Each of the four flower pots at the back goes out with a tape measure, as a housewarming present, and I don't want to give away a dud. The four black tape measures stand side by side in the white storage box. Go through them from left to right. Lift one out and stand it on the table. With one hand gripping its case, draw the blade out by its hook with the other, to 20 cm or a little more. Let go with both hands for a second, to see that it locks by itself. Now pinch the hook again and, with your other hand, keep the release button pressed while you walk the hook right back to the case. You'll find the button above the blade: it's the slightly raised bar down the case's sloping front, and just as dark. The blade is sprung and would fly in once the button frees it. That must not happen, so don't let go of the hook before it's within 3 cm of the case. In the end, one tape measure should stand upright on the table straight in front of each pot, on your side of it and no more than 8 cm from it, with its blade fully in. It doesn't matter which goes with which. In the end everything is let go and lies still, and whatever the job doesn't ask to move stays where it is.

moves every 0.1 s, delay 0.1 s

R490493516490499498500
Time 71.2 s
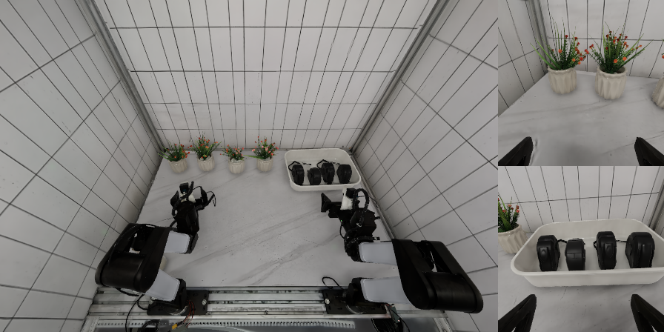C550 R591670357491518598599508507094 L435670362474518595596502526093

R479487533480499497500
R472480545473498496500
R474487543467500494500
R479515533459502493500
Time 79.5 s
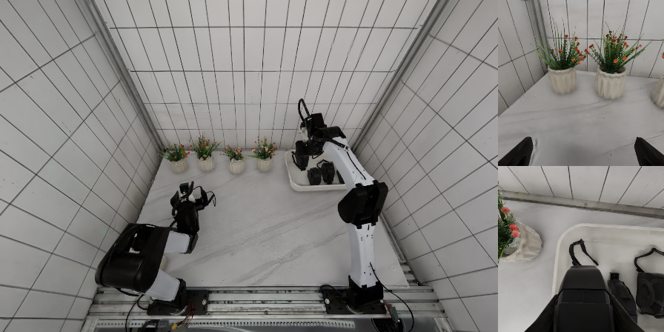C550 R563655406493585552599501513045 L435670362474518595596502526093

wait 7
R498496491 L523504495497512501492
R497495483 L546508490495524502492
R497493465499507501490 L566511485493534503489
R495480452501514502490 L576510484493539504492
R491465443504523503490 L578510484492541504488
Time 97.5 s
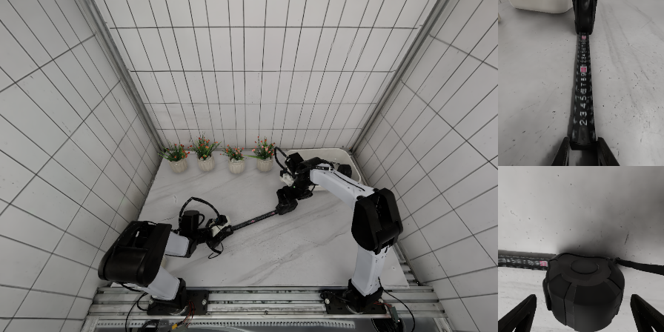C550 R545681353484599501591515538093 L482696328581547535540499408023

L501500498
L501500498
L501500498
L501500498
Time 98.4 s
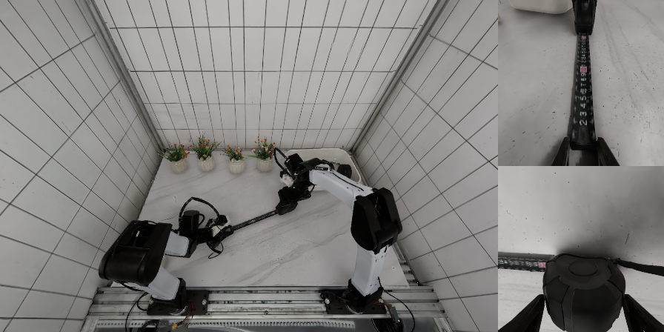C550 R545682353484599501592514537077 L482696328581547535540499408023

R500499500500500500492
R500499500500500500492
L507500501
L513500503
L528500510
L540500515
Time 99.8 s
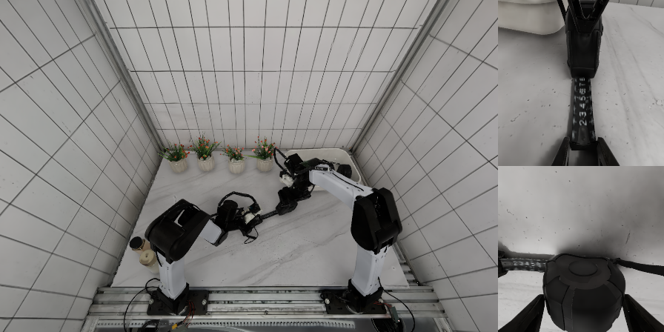C550 R545682353485599501592514538077 L518696342582546534539499408023

L539501516
L533501514
L522501509
L515502506
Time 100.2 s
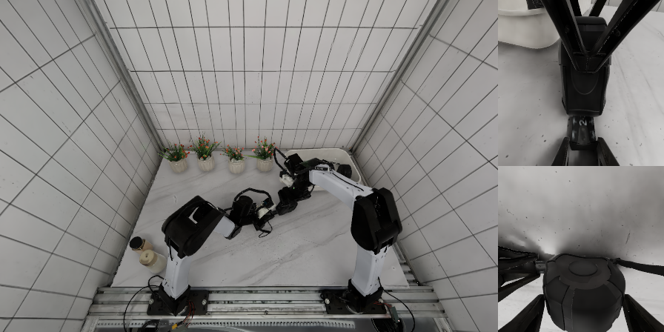C550 R545682353485599501592514538077 L529696347582546534539499408023

L508502503
L505502502
L504502502
L504502502
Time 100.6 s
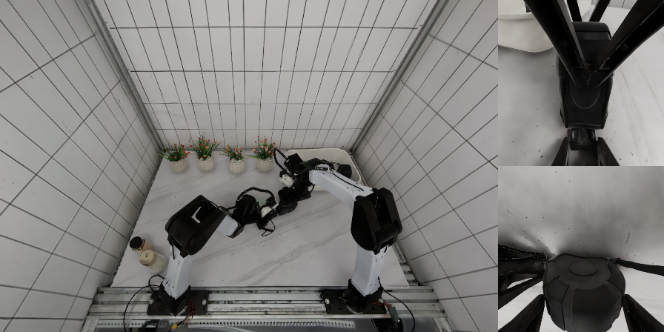C550 R545682353485599501592514538077 L530696347582546534539499408023

L503502501
hold
L499502500499500501518
L499502500499500501518
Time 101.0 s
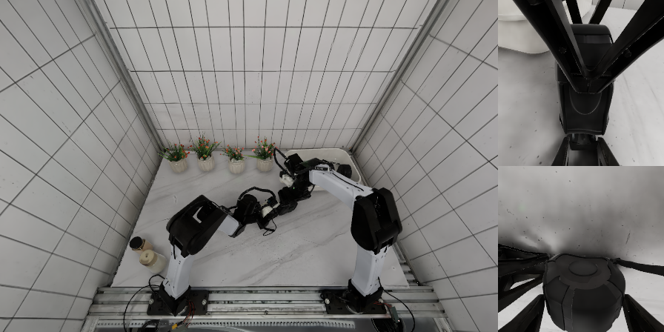C550 R545682353485599501592514537077 L531696348582546534539499408027

L499502500499500501513
L495502505
L495502505
L495502505
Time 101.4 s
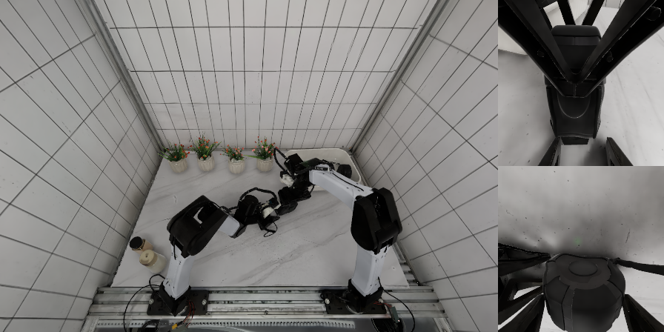C550 R545682353485599501592514536077 L532696346582546532537498407040

R499499501501499500517 L496501503
R499499501501499500517 L497501502
R500500501501499500512 L497501502
L497502502
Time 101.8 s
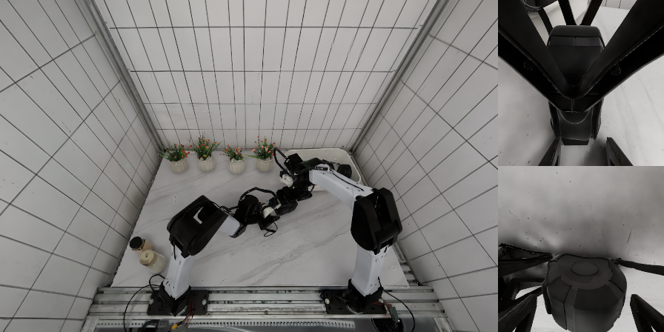C550 R545682353484599501592515536093 L532696346582547532537498407040

L497502502
L497501502
R504481499 L492495499
R508461498 L486489497
R519450510505504499500 L482481495
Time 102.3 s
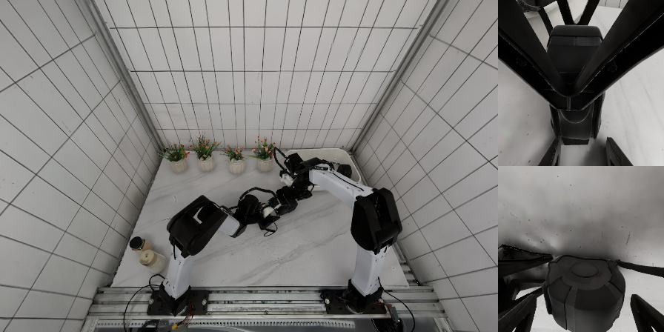C550 R544676355483599503592514537093 L530696346581549532538497408040

R532448519510508498500 L482474493501500501500
R546457527513513497500 L493461497501501503523
R552462534516515497500 L504447501502502505523
R551472539519515497495 L515436508504503505529
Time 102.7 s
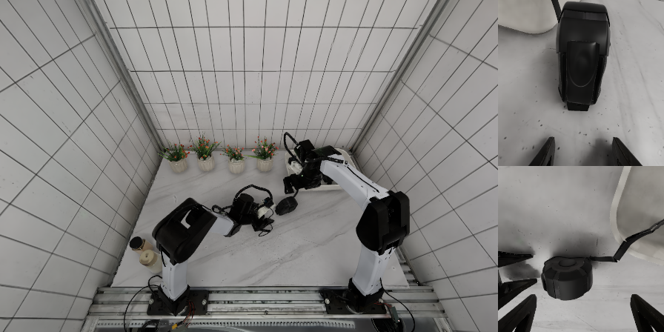C550 R555666363485598515596510528093 L524694343575560528541492409062

R549480544521515497495 L523429513506503503518
R548493546523515498487 L527438514507503500509
R548505547523515498490 L530452509507504499500
R549514547523515498485 L524465506508503497500
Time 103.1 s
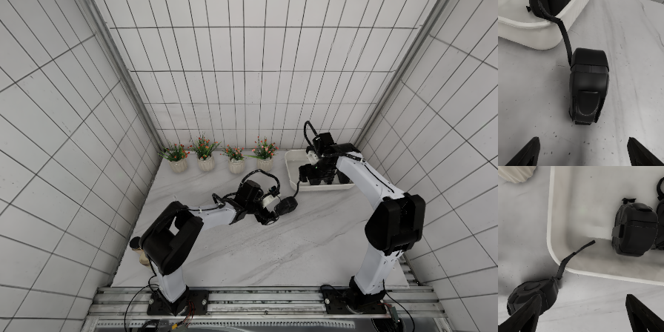C550 R571665375492594533599504513079 L528682347570566527541493409080

R547513552525515498489 L520470506509503495500
R531503540520511499494 L516474507509503493500
R515495529515506500500 L517472508510503492500
R504493518510503500500 L519469510511503491500
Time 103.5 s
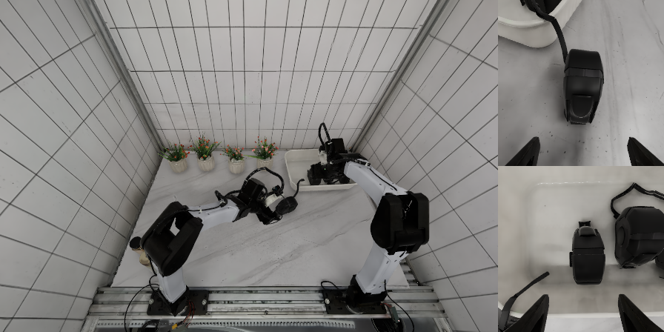C550 R584670385499587549600500502068 L528682345568569525541492409080

R500497510506502500500 L519468511512503490500
R500500505503502500500 L519469511512503490500
R500502502 L516472510511502491500
R499502501 L513476509509502492500
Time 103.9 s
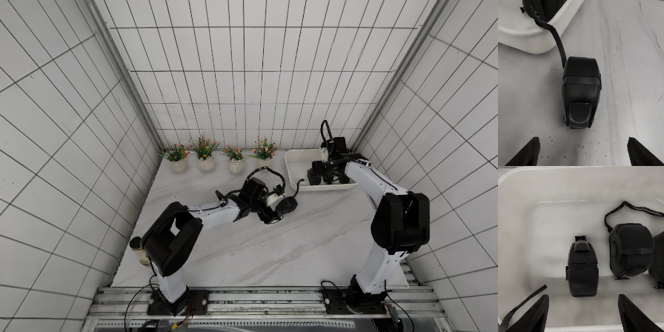C550 R584669388499585553600500501068 L530679346570566526540495408080

L509480508507501493500
L506484506505501495500
L504489503503500497500
L502492501
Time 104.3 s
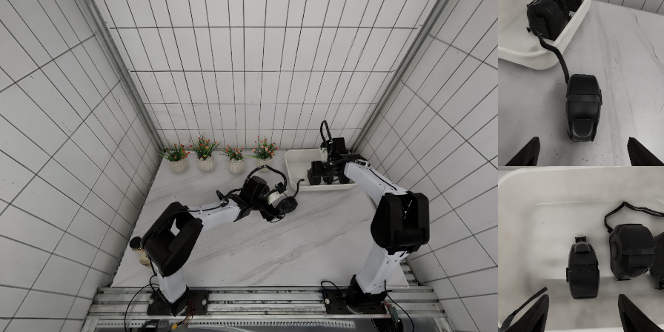C550 R584669388500585553600500500068 L532676348573562529539498408080

L501495500
L500497499
L500498499
hold
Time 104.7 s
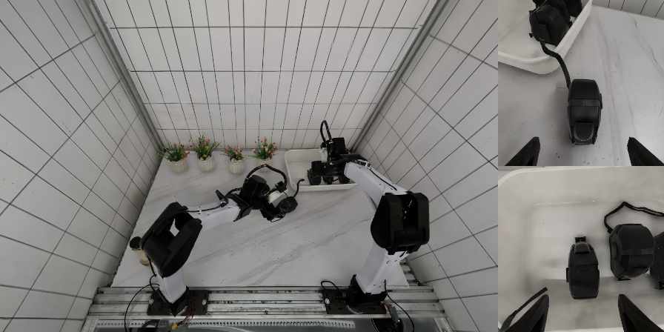C550 R584669388500585553600500500068 L533674349574561530539499408080

hold
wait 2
R500517502496497500500 L509512503
R500533504493494500500 L519523506
R500543509492494500500 L526532509
